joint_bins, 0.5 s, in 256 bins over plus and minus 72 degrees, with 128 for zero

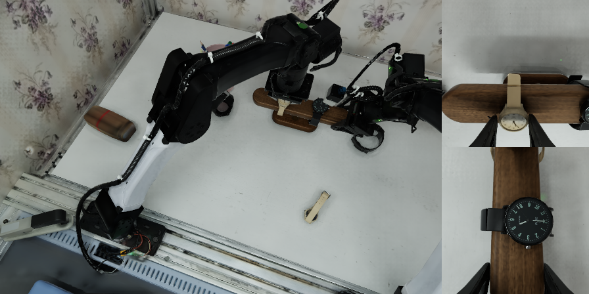R joints 12 118 87 -37 -30 -75, 430 -115 73, 21 56 -80, 97 0 25, 55. L joints -37 134 128 -72 -8 -36, 422 29 103, 26 1 -97, 2 -100 0, 35. Camera -100 14 714, 47 17 -87, 33 -94 -1

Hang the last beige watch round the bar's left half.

126 124 134 116 127 127 254 129 119 130 121 134 128 124
